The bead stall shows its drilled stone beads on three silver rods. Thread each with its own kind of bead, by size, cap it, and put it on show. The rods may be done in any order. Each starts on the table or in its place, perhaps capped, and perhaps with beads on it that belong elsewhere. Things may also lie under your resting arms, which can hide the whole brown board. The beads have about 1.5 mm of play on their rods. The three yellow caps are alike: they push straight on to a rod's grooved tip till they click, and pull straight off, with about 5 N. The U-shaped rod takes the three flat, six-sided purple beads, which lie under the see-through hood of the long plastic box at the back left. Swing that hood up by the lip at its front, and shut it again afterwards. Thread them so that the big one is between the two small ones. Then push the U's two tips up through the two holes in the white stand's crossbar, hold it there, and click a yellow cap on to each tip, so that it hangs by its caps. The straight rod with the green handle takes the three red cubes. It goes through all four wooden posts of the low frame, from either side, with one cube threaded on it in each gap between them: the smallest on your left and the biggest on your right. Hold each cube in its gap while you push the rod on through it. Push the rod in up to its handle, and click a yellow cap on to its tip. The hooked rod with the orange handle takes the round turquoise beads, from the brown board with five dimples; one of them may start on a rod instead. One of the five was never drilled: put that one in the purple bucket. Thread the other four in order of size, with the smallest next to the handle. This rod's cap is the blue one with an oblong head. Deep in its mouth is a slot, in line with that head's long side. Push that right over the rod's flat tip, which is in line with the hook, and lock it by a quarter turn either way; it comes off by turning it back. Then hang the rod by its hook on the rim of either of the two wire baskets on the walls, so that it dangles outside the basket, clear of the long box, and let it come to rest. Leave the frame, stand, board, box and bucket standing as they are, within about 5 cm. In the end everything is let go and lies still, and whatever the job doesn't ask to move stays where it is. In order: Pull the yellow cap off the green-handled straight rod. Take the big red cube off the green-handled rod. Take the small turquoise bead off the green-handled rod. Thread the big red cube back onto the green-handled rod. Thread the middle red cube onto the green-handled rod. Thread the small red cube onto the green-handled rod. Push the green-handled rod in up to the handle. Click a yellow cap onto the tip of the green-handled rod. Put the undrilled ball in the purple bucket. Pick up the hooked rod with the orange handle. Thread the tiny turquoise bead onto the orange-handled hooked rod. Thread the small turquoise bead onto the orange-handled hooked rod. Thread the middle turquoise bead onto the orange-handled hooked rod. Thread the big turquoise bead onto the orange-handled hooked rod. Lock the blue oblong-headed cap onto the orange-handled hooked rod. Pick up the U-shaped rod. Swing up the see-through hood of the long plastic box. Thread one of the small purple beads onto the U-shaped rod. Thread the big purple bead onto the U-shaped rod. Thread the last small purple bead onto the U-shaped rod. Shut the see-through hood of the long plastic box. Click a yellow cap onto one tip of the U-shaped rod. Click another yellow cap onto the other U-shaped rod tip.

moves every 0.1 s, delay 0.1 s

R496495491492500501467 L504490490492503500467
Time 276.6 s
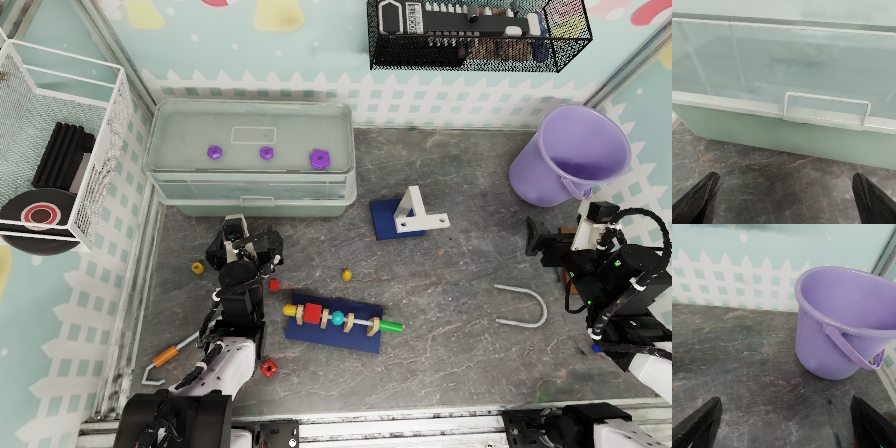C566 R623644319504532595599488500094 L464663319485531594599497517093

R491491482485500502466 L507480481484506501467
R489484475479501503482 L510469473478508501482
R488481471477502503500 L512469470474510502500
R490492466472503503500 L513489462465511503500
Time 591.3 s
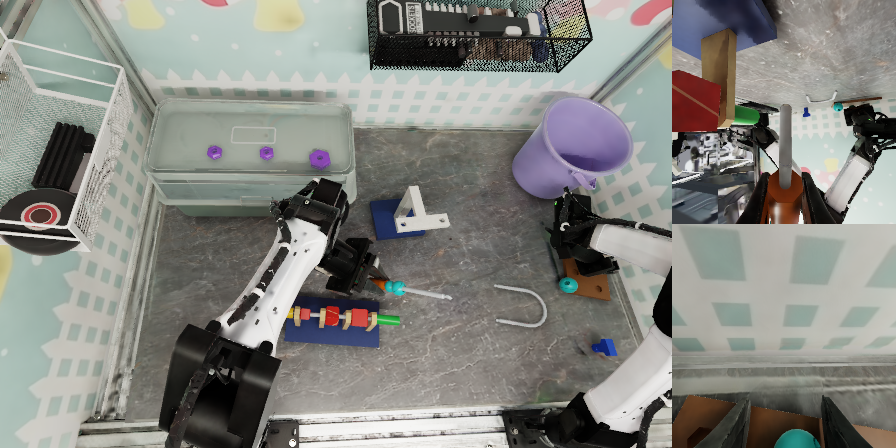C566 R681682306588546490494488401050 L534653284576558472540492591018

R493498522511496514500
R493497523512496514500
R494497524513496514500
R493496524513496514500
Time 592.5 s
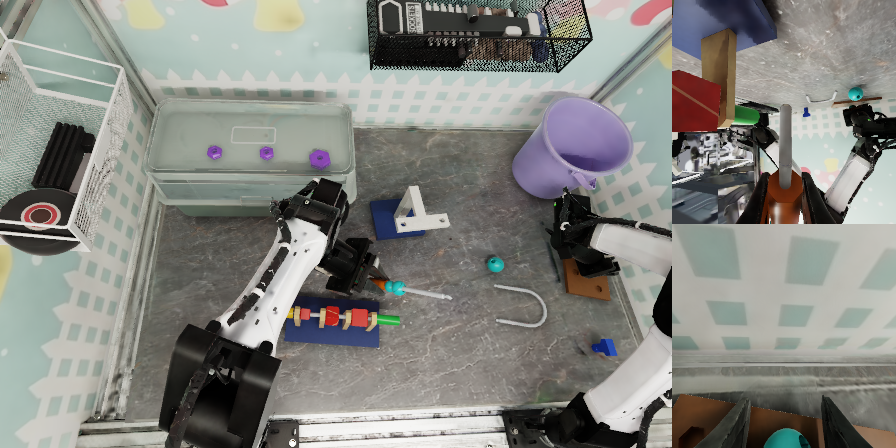C566 R681682305588546488494485401050 L534653284576558472540492591018

R494495526514496514500
R494496526515496514500
R494496527515496514500
R494496527515496513500
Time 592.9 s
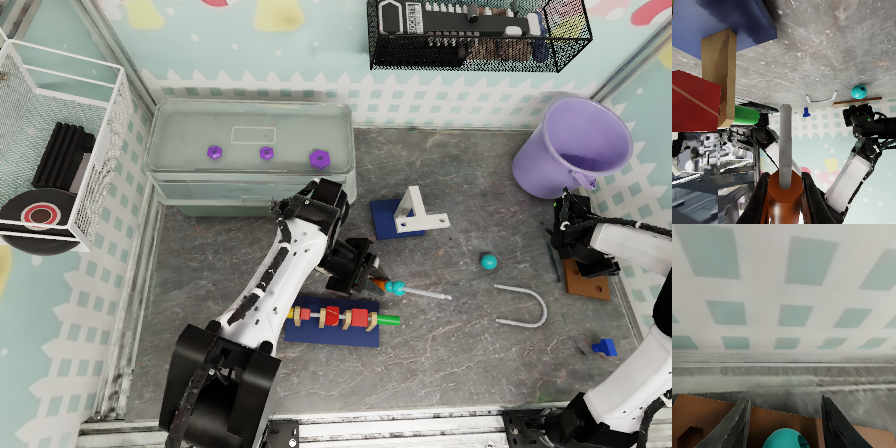C566 R681682305588546488494485401050 L534653284576558472540492591018

R494495527515496513500
R494495527515496513500
R494496527515496513500
R494496527515496514500
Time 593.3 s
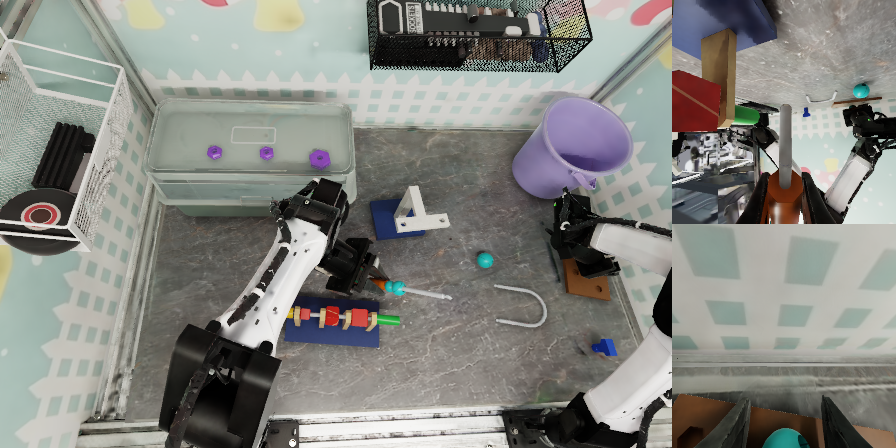C566 R681682305588546488494485401050 L534653284576558472540492591018

R494496527515496514500
R494495527515496513500
R494496527515496513500
R494496527515496514500
R494496527515496514500
R494496527515496513500
R494496527515496513500
R494496527515496514500
R494496527515496514500
R493490526515496513500
R493485525515496513500
R492479525515496514500
R492474525515496513500
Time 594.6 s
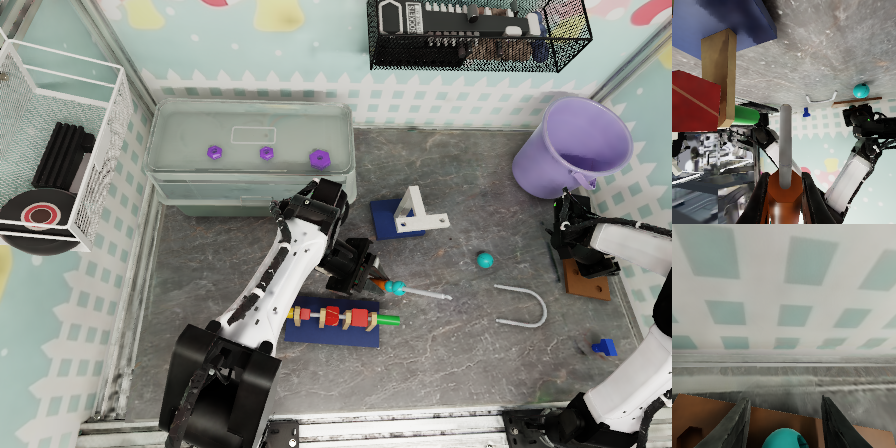C566 R681682305588546487494484402050 L534653284576558472540492591018

R492469526517496513500
R494465529519496512500
R492459531522497513500
R490453533525497515500
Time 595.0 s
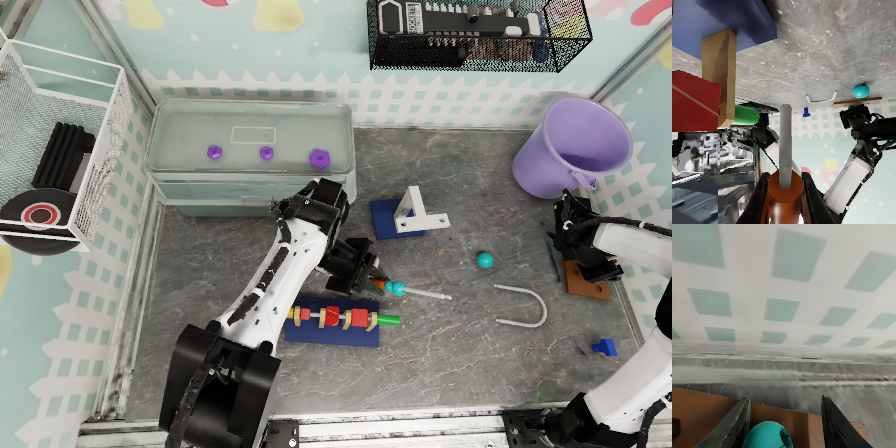C566 R679681301585549483495475403050 L534653284576558472540492591018

R485446533528497520500
R481440535531498524500
R486441541533498518500
R495441549535498509500
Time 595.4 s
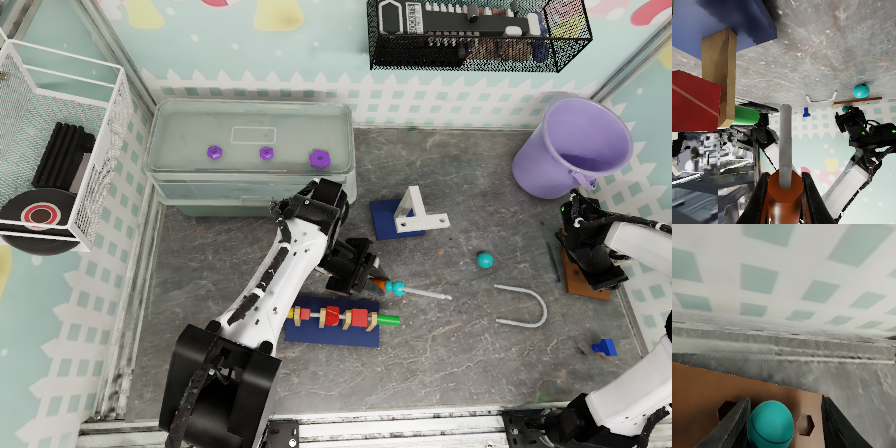C566 R674681295573565477499468405050 L534653284576558472540492591018

R502444553536498501500
R506444556536498498500
R508443558537498496500
R510442558537498495500
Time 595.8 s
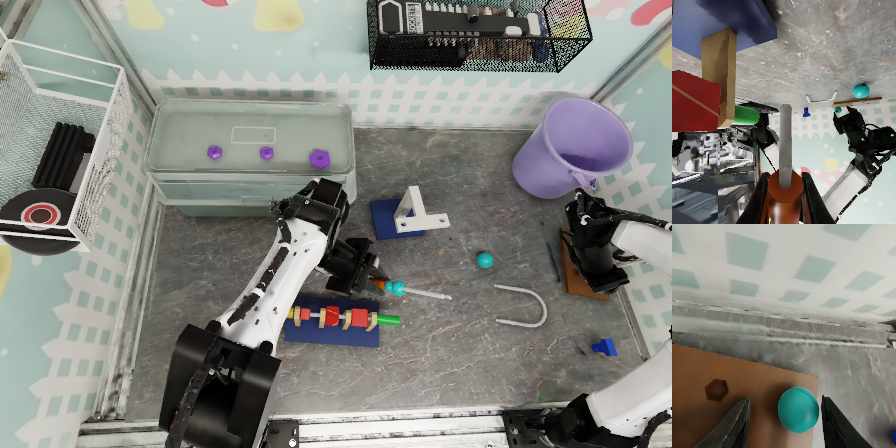C566 R671681293566571475501466406050 L534653284576558472540492591018

R510444557537499494500
R502442547534499501500
R493446532528500509500
R493459522521499508500
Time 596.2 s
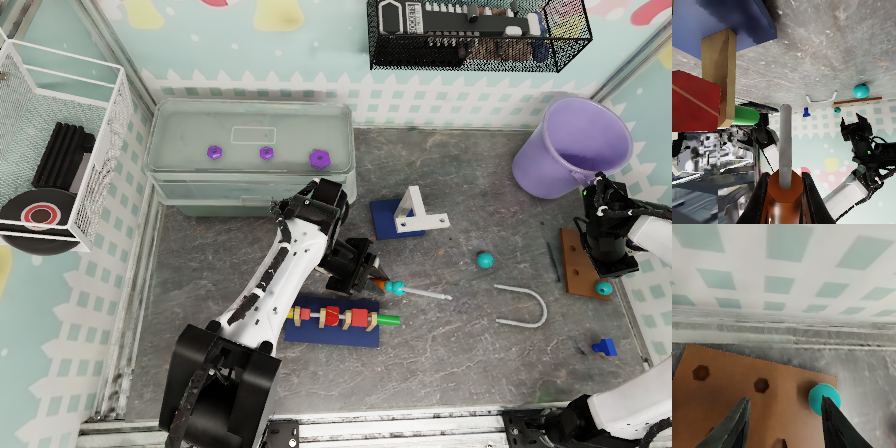C566 R671671302564576489502484401050 L534653284576558472540492591018

R495472515515499505500
R498483513512499501500
R501485514511500499500
R503484516512500498500
